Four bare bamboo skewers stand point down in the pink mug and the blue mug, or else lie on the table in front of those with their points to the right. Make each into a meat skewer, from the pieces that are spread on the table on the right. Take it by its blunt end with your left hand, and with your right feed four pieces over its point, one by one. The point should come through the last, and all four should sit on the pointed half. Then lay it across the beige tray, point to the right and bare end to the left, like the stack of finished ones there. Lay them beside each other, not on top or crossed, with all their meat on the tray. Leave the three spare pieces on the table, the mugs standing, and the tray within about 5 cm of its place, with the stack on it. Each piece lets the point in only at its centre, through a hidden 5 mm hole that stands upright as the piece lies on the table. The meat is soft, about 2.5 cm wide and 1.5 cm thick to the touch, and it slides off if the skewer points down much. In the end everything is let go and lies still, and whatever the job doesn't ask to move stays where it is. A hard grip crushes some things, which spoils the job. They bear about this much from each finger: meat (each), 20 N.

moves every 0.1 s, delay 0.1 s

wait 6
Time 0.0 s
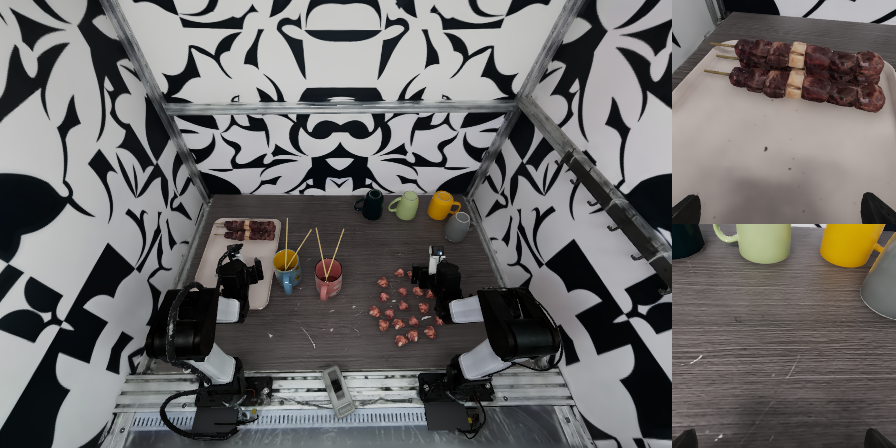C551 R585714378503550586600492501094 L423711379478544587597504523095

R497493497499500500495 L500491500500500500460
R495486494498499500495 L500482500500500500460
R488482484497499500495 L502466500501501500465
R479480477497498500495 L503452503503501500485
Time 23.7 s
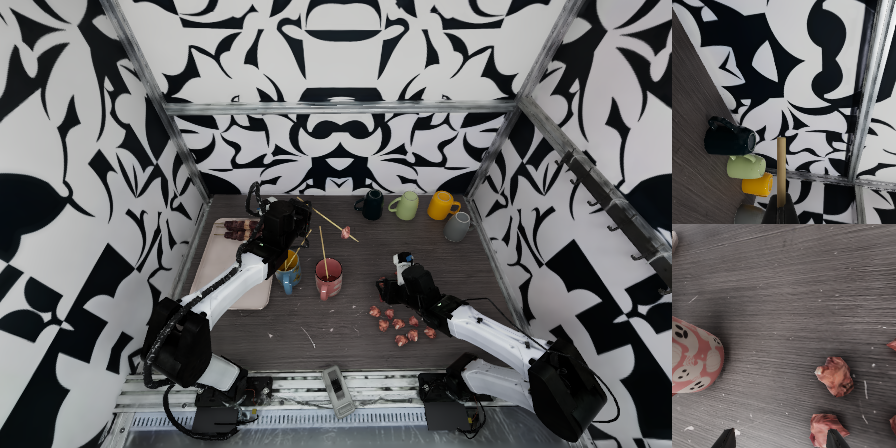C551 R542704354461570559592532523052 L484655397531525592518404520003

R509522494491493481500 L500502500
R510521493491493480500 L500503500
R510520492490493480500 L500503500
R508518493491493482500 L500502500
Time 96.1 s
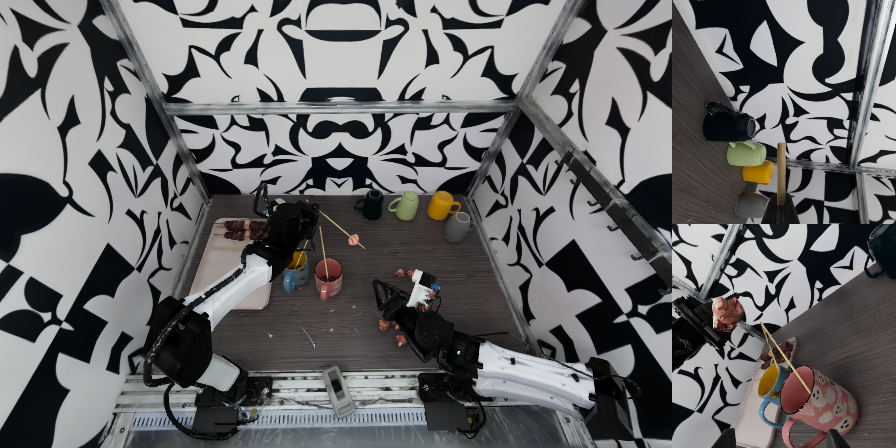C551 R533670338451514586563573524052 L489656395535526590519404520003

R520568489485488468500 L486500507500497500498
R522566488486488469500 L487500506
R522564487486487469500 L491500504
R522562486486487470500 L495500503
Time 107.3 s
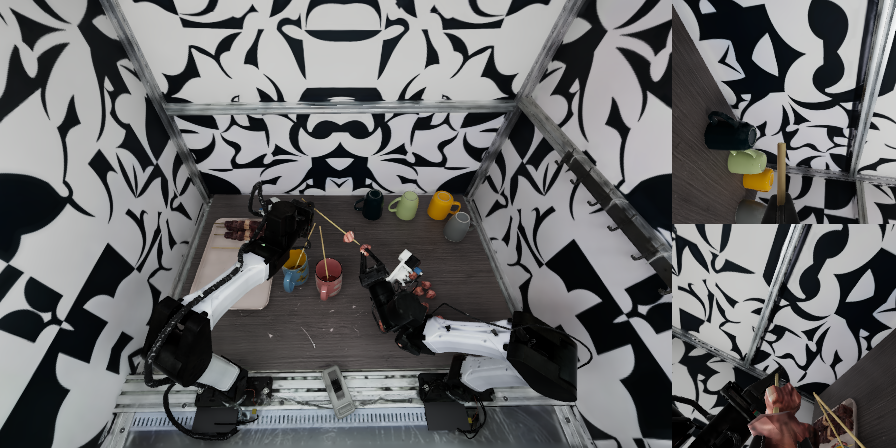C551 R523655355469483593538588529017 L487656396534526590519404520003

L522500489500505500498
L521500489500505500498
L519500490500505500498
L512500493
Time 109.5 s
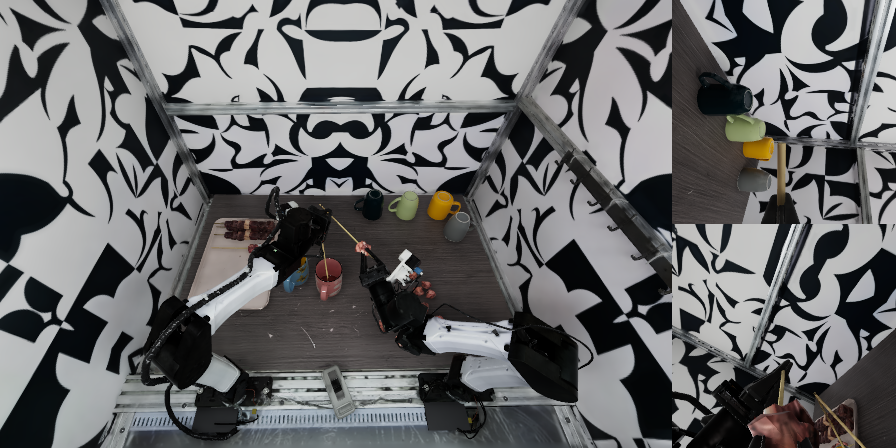C551 R523654355469483593538588529017 L500656389544526586521404518003

R499500501500500500535
R503502493500500500519
R506504485
R511510475500499497500
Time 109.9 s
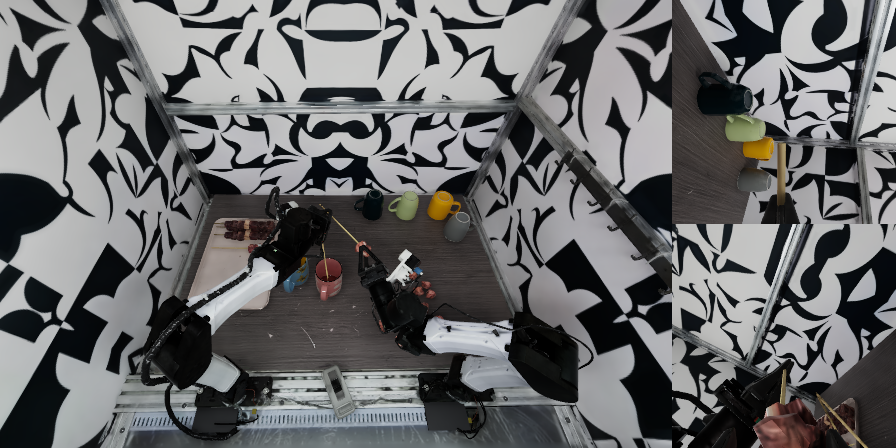C551 R522653354468482593536588530051 L500656389544526586521404518003

R516519471498500494500
R518527472496498486500 L497500502500499500498
R517532475493497480500 L493500504500498500498
R514541480491495474500 L487500508500496500498
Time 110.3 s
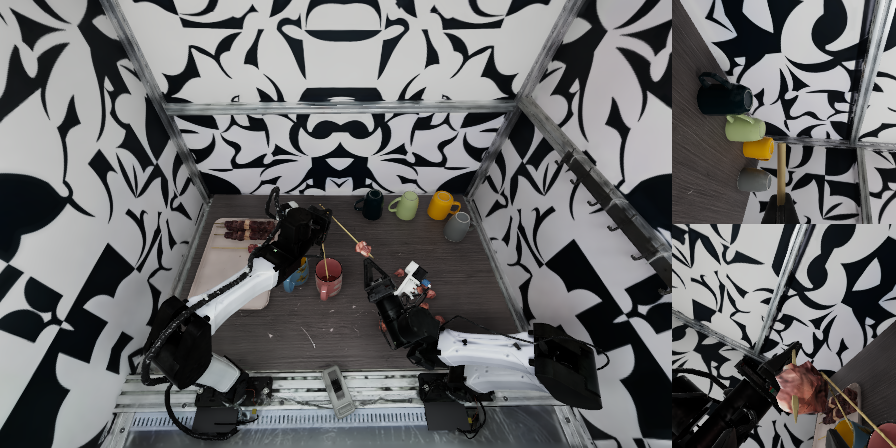C551 R526654344463483591536588532051 L500656389544526586521404518003

R509553484490493469500 L481500511500494500498
R503567490488491465500 L474500514500493500498
R499575492487489463500 L470500516500492500498
R497575496487488463500 L472500515500492500498
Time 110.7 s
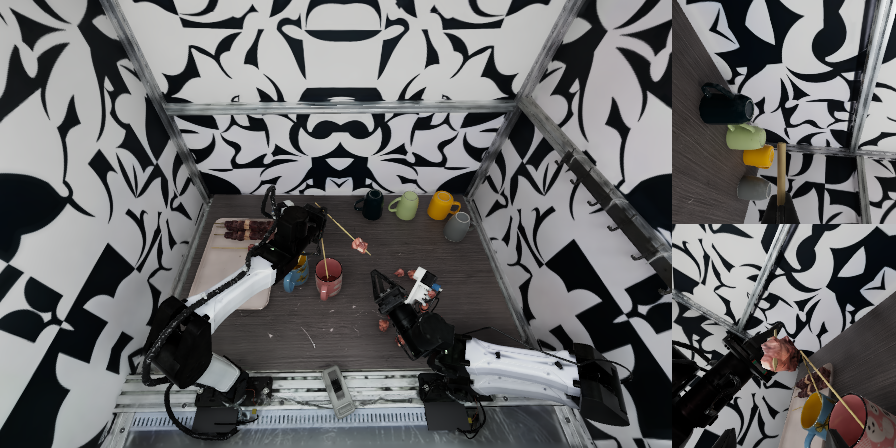C551 R529661339452498588552580529051 L494656392539526588520404519003

R498573498487487464500 L475500513500493500498
R499570500488487466500 L480500510500495500498
R499565500488486468500 L482500509499495500498
R501561497489486469500 L485500507500496500498
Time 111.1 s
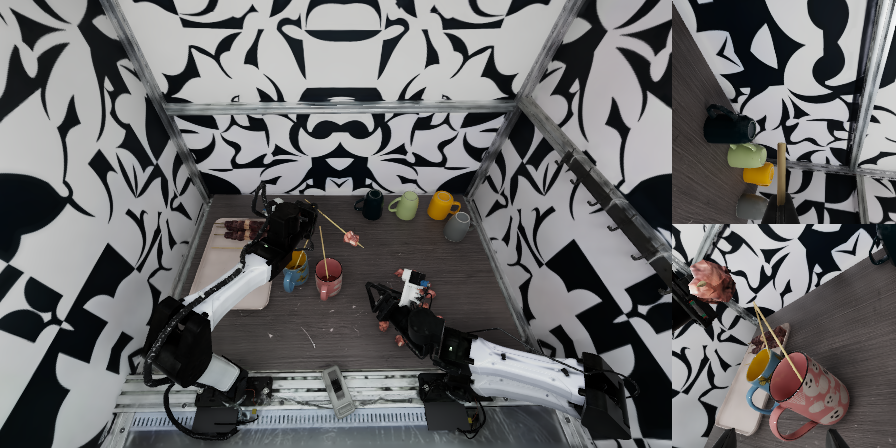C551 R529677339446523581570566528051 L487656396534526590519404520003

R503558495489485470500 L488500506500497500498
R506551492489485471500 L491499504
R509547491490485473500 L493499503
R511544488490485473500 L495499503
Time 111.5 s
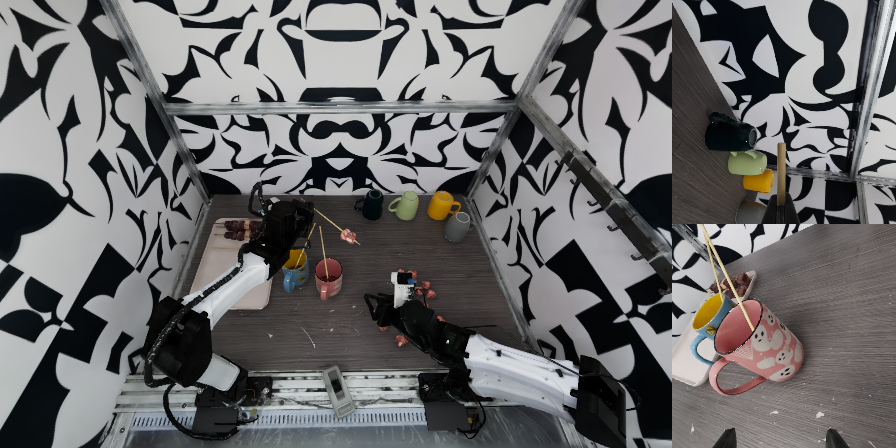C551 R531691338445545571581550531051 L486656396533526591519404520003

R513543487490485473500 L495500503
R514541487490486473500 L495500502
R515538487490486473500 L496500502
R516534488490486473500
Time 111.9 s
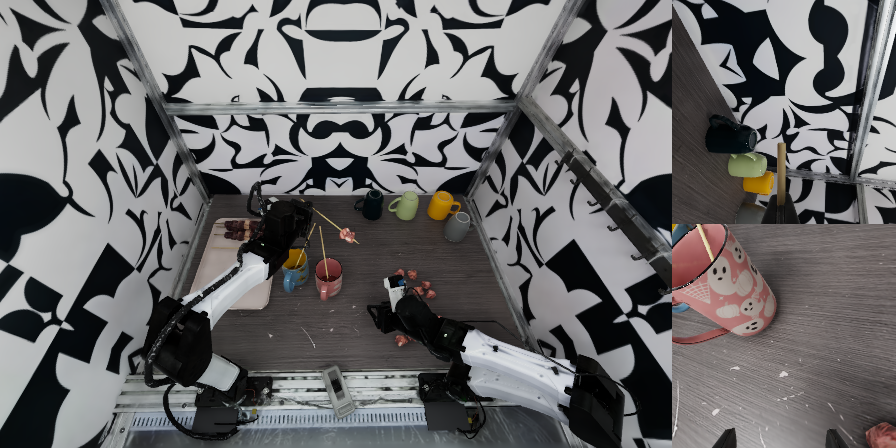C551 R534702335450564558586533538051 L485656397532526591519404521003

R516530489490487474500
R513523491493490480500
R513521491493490480500
R513520492493491480500
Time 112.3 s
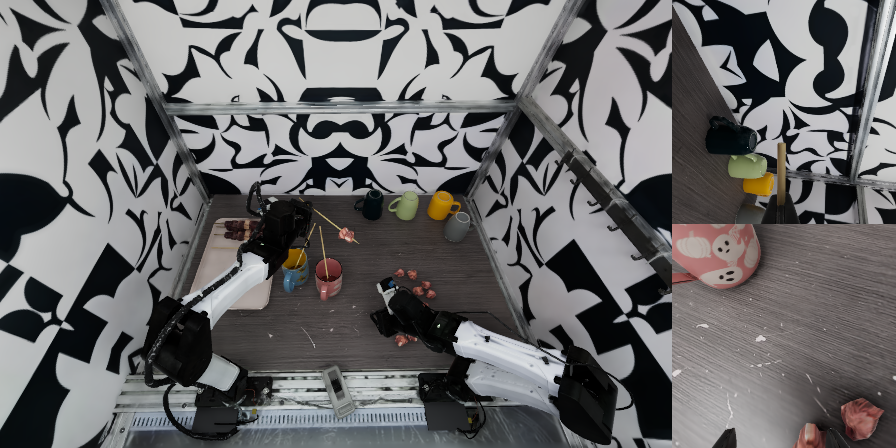C551 R537708332459578547587518546051 L484656397532526591519404521003

R511518494493492481500
R512516495494493483500
R513516494494494484500
R513516494494494484500
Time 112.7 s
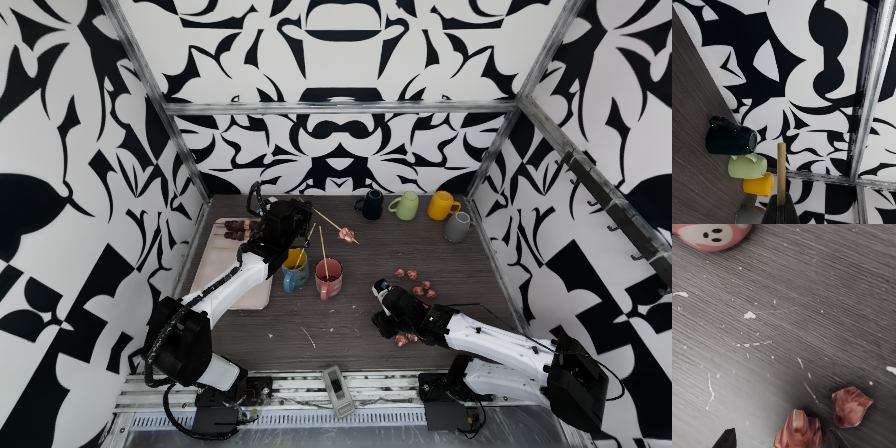C551 R538711331468586539584507553051 L484656397531526591519404521003

R512516494495495487500
R513516494496497490500
R512514495497498492500
R511512496497499493500
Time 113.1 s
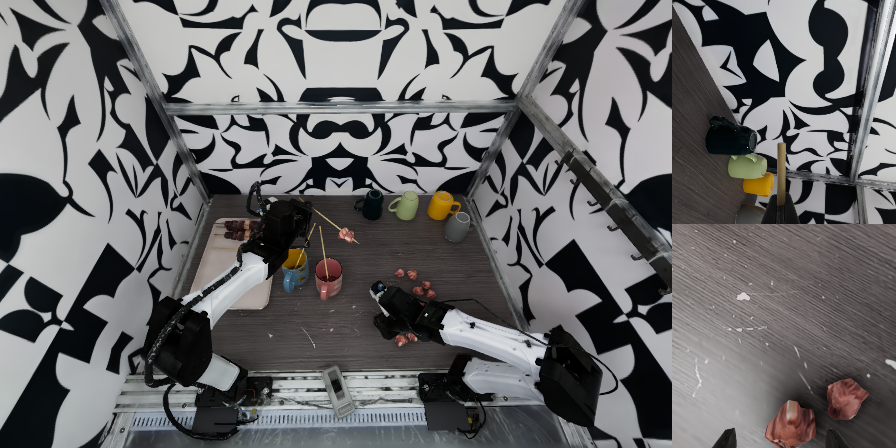C551 R539713330473589536583503556051 L484656397531526591519404521003

R510512496497500494500
R510512497497500494500
R509511497498500495500
R509511497498500495500
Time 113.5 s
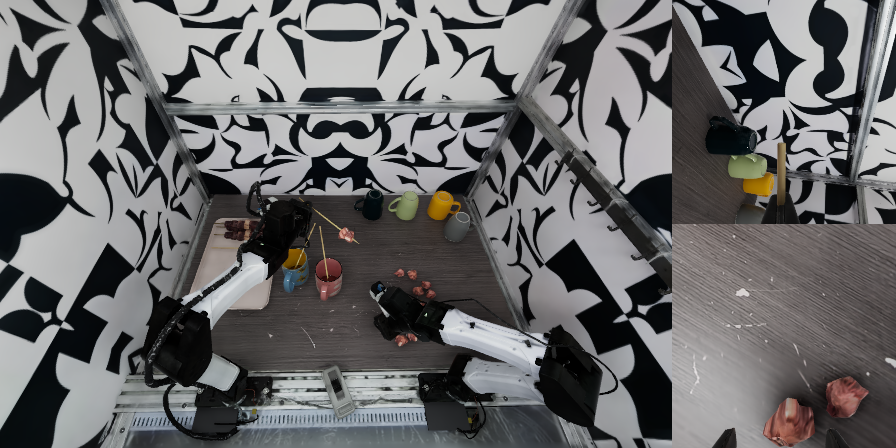C551 R540713330473590535582502557051 L484656397531526591519404521003

R508510497498501496500
R507508497498501496500
R507507498499501497500
R505505498
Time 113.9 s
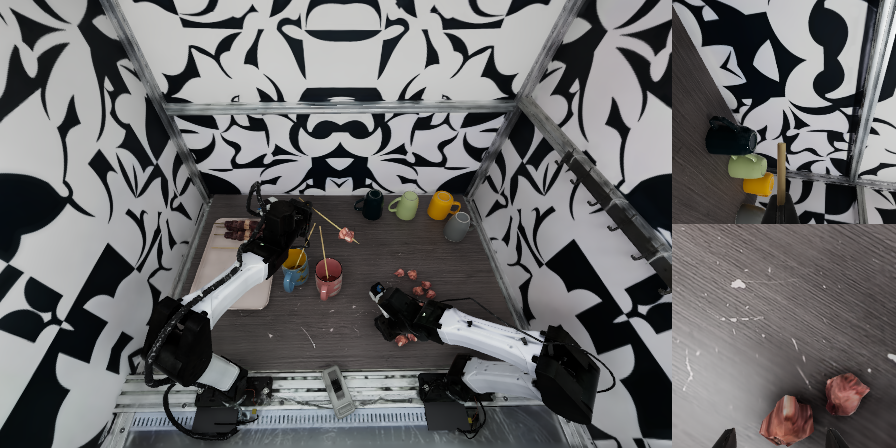C551 R540715329476591534582501557051 L484656397531526591519404521003

R504503499
hold
hold
hold
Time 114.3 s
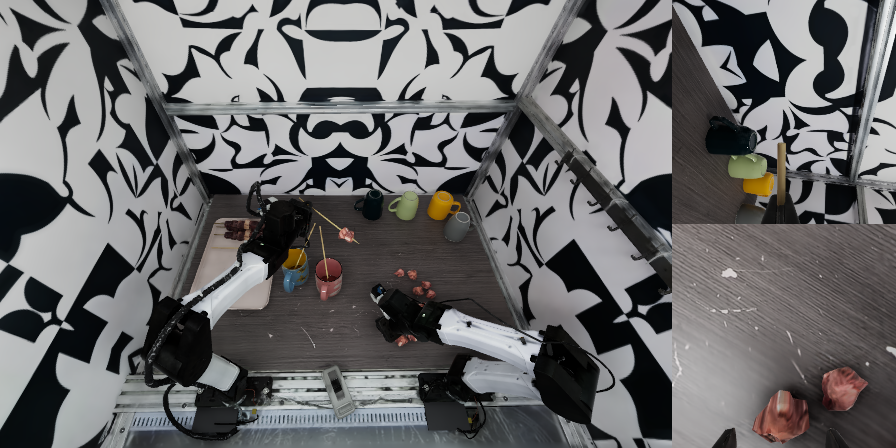C551 R542716329478592533582499557051 L484656397531526591519404521003

hold
R499504501500500500495
R499508501500500500495
R498512501500500501495
R497514502501500501495
R495512504501500502495
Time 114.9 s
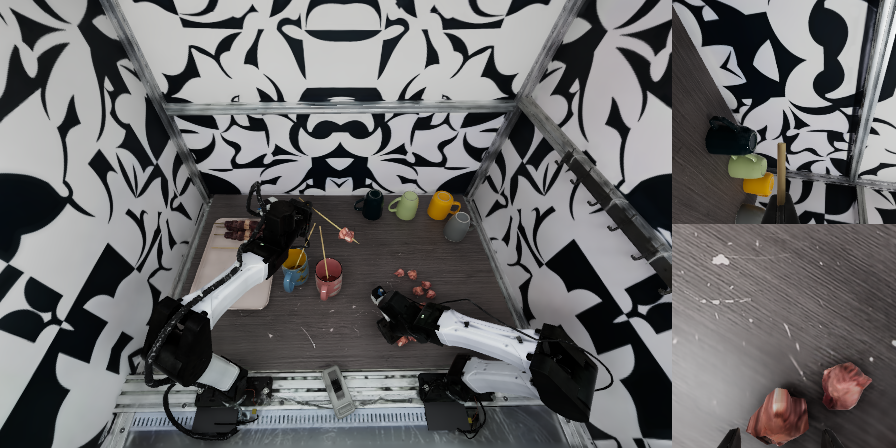C551 R543720328479592532582498557044 L484656397531526591519404521003

R494510505502500503495
R493507506502500503495
R493506505502500503495
R493502505502500503495
